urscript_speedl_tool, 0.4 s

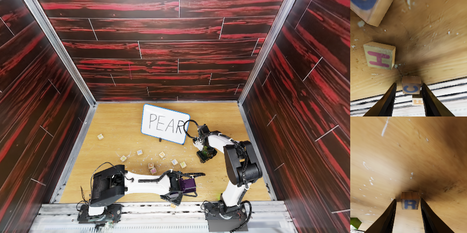R 179 893 373, 1 100 -3, 84 1 54, 46. L -16 892 163, -3 100 -1, 93 3 -37, 46. Camera 908, 0 79 61, 100 0 0

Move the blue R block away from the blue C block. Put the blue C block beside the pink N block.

speedl(in_tool([-0.001, -0.001, -0.001, -0.01, 0.00, 0.00]), a=5) # right
rq_move(157) # right
speedl(in_tool([0.000, -0.001, 0.000, 0.01, 0.00, 0.01]), a=5) # left
rq_move(153) # left
